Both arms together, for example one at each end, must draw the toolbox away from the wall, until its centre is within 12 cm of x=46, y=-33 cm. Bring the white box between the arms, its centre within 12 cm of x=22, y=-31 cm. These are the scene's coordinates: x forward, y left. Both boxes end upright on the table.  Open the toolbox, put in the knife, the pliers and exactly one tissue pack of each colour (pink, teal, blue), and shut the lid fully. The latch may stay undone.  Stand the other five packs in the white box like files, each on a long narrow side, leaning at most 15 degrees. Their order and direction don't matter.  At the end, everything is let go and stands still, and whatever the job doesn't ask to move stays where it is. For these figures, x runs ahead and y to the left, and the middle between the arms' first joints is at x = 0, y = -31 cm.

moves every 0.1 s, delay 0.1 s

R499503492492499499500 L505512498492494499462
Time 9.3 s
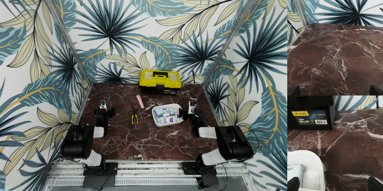C551 R584699376496539592600508502090 L427689382480533592598502520090

R498506484483498499500 L510525497483488498462
R494495484475494498500 L528526503478486497480
R491482489470490497500 L540522509476485497500
R490486489461488497500 L550518512476486497500
R490500481451487496500 L553517512476487497500
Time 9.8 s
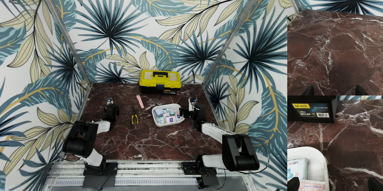C551 R582690376492557581600506506090 L444693388477550583596501526053

R493518473443487495460 L554519510475488497500
R494529468439488495460 L555520508474489497500
R494528470445489496463 L553518507473489498500
R494520476452490497483 L551517505473488499500
R494509489469493499492 L548515504474489501500
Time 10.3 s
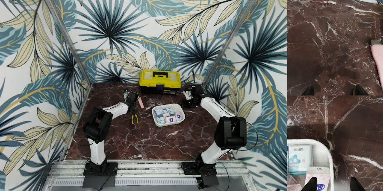C551 R581691378489591540599506514039 L470695400478569569595499532053

R494502502483496500500 L546516501474491502500
R495500498490498501500 L542514509483494501500
R495499495494498501500 L538512518491497499500
R496500492495498501500 L518518509494498501500
R496500493496498501500 L504522499495498502500
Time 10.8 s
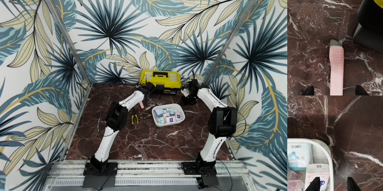C551 R581692380490597524599507515035 L494697413479578558593497537053

R496500495497498501500 L494521490494498504500
R496500496497498501500 L494516492495499503500
R496500497498499501500 L495512493496499503500
R496500498 L496512494496499503500
R498501498 L495512494497499503500
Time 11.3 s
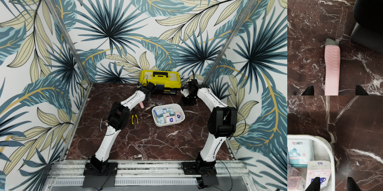C551 R580692379489597521598508516035 L494699413479579557593498538053

L495512494497499503500
L496511494497499503500
L497506497498500503500
L498503498
hold
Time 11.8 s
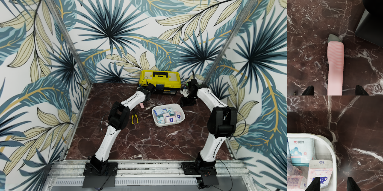C551 R580692378488597521598508517035 L493703412477581554592500538053

L499498500
L500497501
L500497501
L500498501
L500498501
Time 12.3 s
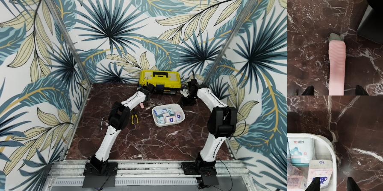C551 R580692378488597521598508517035 L493703411476581554592502538053

L500498501
L501498501
L501498501
L501498501
R499512507503499501492 L505510505502500498500
R498524512506499501492 L508522508504499497500
R497536506504499501495 L508533506503499497500
R497541499501499500500 L506542501
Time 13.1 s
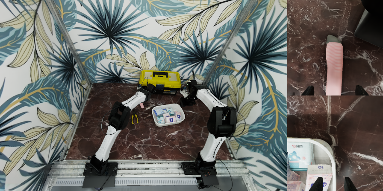C551 R579697380488597523598508517027 L494706413477579556592500538053

R498532496499499500500 L502537496499500500500
R499522494498499500500 L499526496499499500500
R498510497 L499512499
R498505497 L500506501
R498504497 L500505500
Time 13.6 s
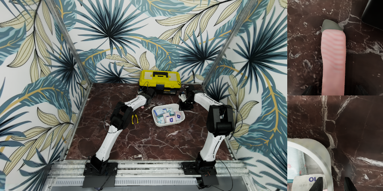C551 R579705378488597521598508517027 L494715411476580554593502538053

R498504497 L499506499
R498504496 L499506499
R498504496 L499506499
R498503496 L499505499
R499502497 L499505499
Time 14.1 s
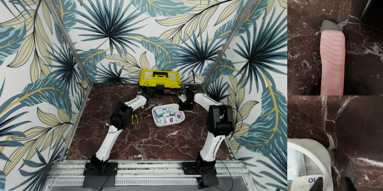C551 R579706378488597520598508517027 L495715412476580555592501538053

L499505498
L498504498
L499504497
L499504497
L499504497
L499504497
L499504497
L499504497
L499504497498501500461
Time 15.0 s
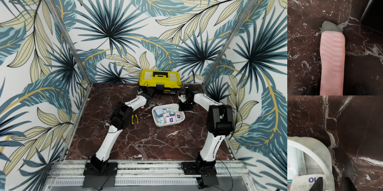C551 R579707377488597520598509518027 L495715412476579556592500539053

L499504497498501500461
L501503498498501500480
L502503497497501500487
L502503497497501500487
L501503498497501500487
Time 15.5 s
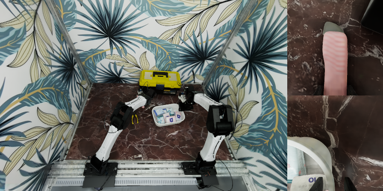C551 R579707377488597520598509518027 L494715412475578557592500540028

L501503498
L501503498
L501503498
L501503498
L501503498
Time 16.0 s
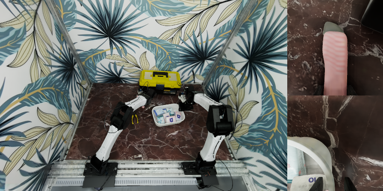C551 R579707377488597520598509518027 L494715412475579556592501539028

L501503499
L501503499
L501503499
L501503499
L500503499
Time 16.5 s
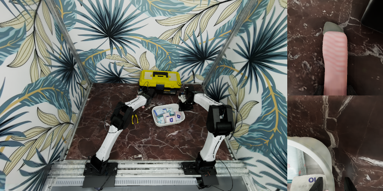C551 R579707377488597520598509518027 L494715412475579556592501539028

L500503499
R498494493500502500500 L499490496498501501490
R497488486500504500500 L497477492496502502490
R494486478502506500500 L498462499498506500490
R491483475504508500500 L498449508503509498490
R490487468504509499500 L481445518510516496490
R490492464502510499500 L465441525516522494490
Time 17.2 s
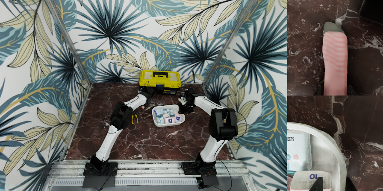C551 R577705369488597520599509514027 L495714410479584551595504532028

R489494458501511499500 L442444524517523496490
R490494456500511499500 L428447528519521498490
R490495455501512499500 L431455530520512499490
R490495456501512499500 L437461529520505501490
R491496456501512498500 L462476526519501502490
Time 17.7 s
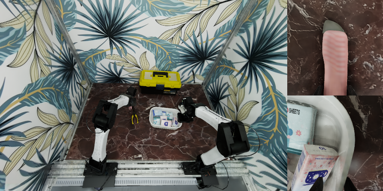C551 R571704350490597520599509506027 L470714408496587549599499511028

R491496457501512498500 L479491521516499503490
R492498460501511499500 L488495514512498504490
R493499463501510499500 L487499508507497505490
R493502468500506499500 L487498506505496505490
R492505471500502499500 L487498504504496505490
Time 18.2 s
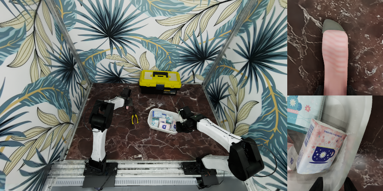C551 R564703332490597524599510499027 L465715411498582557600497508028

R497510479 L487498504504496505525
R501514484497501497500 L487498504504496505525
R504513489496502497500 L486498504504496505517
R500500500500500500500 L500500500500500500500
R500500500 L500500500
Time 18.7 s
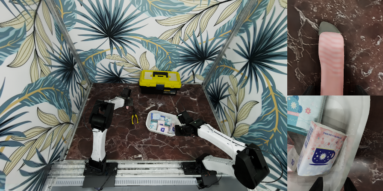C551 R562704330490595528599511498027 L466715412500582557600495506052

hold
hold
hold
hold
R503490500498500499500 L498490496498499501500
R506481502496501498500 L496481491496499502500
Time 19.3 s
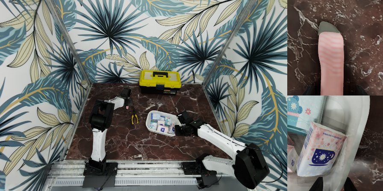C551 R562704330490595528599511498027 L466715412501582557600495506052

R511479522497509498500 L496467492497499502500
R515481542499518498500 L494453496499498502500
R516491550500520498500 L494446504505497502500
R514498549501519498500 L495440514511496501500
R510508535503513498500 L496440522515495501500
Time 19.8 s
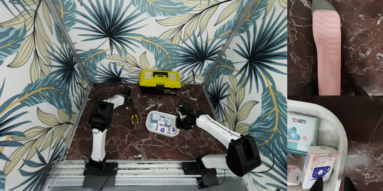C551 R565700341494597522598509484027 L467716405503590543600495503052

R506515526505509499500 L496440527518495501500
R505515512504506499500 L496442528519495501500
R507515503502505498500 L495444527519495501500
R507510501501505497500 L495445527519495501500
R506505503502504498500 L495444527519495501500
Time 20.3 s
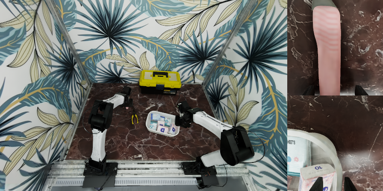C551 R566705344496598521597509479027 L467714405503591542600495503052

R506502506502504498473 L495447526518495501500
R506501505502504498473 L495457523516496501500
R505501504502504498491 L495474515511497501500
R505501503501503497494 L496492506504498502500
R506501503501503497495 L498503500
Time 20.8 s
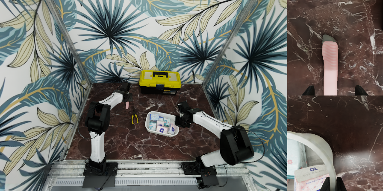C551 R566705345495597522597510478007 L466699412502582557600494506052

R505501503501503497495 L499506498
R505501503501503497495 L499506498
R505501503502502497495 L500506498
R504501503502501497495 L500506498
R504501503502501498495 L501506497
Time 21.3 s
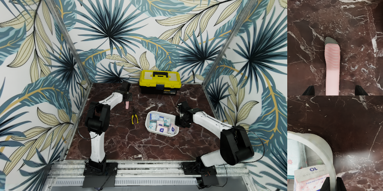C551 R566706345496597522597510477007 L466698412500582558600495507052

R504501503502501498495 L500506498
R504501503 L500506498
R504501503 L500506498
R503501502 L501505499
R503501502 L501504499
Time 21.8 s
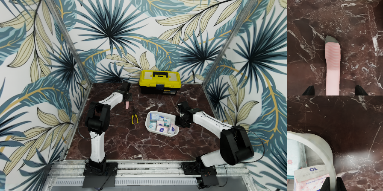C551 R566706345496597522597509476007 L466699412500582557600495507052

R504501502 L501503499
R503501502
R503501502
R503501502
R502495493499499498495
R501490484497498498495
R497490472497491499495
R495490461497484499495
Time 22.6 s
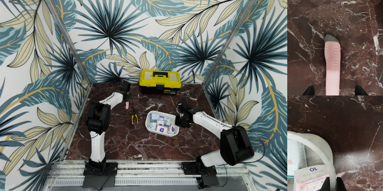C551 R566705345498597524597508476007 L466700411500583556600495507052

R491492453498481501495
R486494450497479503495
R484499454496480504494
R483503461496482504494
R487508470495486504494
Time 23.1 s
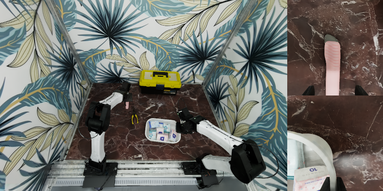C551 R565704332496596526599506492007 L466700411500583556600495507052

R491510476494489503494
R494508481493491503519
R495505482493491502519
R495504482493492502515
R491499486494493504500
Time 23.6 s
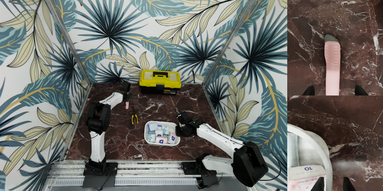C551 R565707329497597525600505495025 L466700411500583556600495507052

R489498487495494505500
R489499487495494506500
R489498489495495506500
R491498491496496506500
R498485488495497502500
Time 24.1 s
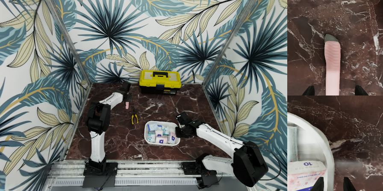C551 R564707326496597522600505499025 L466700411500583556600495507052

R505472485493497498500
R507456508504492492500
R506446531514488488500
R508450558528479478540
R510456576537473469540
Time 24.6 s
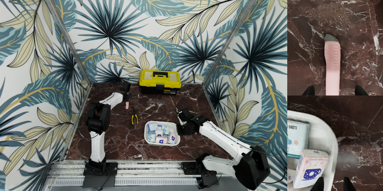C551 R565694329498597526600500509035 L466700411500583556600495507052

R510462582540470464540 L512488504504498486538
R508461587542470464526 L524476508508496472538
R502458585542469467516 L534455511513493456521
R499460581541468469500 L538431515517490445500
R501466578540468467500 L534414519522487440500
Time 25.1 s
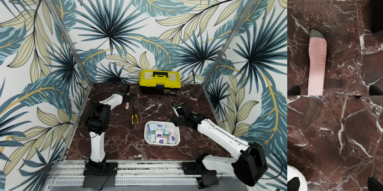C551 R568685354511574566580454538090 L472701411517580558595471511089

R503467580542468466500 L531407522524486438500
R501467583546466465500 L527424521522485440500
R496464585550463465500 L524440521520485441500
R495461584553463466500 L522454521520486442500
R497459584557463466500 L524461522521488443500
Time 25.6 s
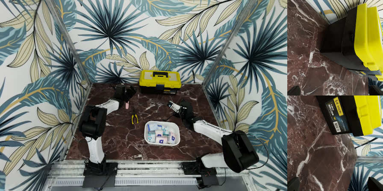C551 R574687380503544590537416540090 L479685415544543579551416517089

R503472576550468471500 L523479521518490452500
R509484568542473475500 L523491516515493461500
R511483554533482482500 L519494510510496475500
R508475537525490490500 L514496506507498485500
R501464521521494496500 L508488505506498491500
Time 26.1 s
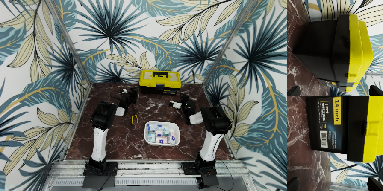C551 R582696405486520597503402520090 L488692420548515587507401513089

R496470512515495499500 L505484505506499494500
R498481506510497500500 L503483505506499496500
R499488505507498501500 L502485505505499497500
R500489505507499501500 L502487505505499498500
R500489505506499501500 L502488505504499498500
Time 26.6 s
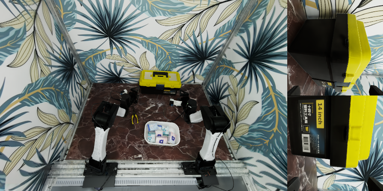C551 R581690409481510598499400510090 L489691420547511587502401511089

R500491504505499501500 L502490504504500499500
R501492503504500501500 L502494502
R502495502 L501498500
R502499501
hold
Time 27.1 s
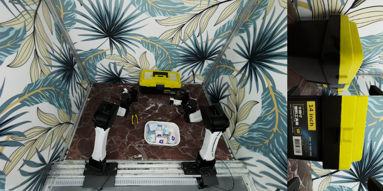C551 R580687410480504598499400504090 L489688421547506588500400507089

hold
hold
R500506512497501501491 L506507510497499502491
R500512524494501501491 L513513520493498503491
R499509534494501501495 L522510529494498503494
R499508536495501501500 L526508530494500503500
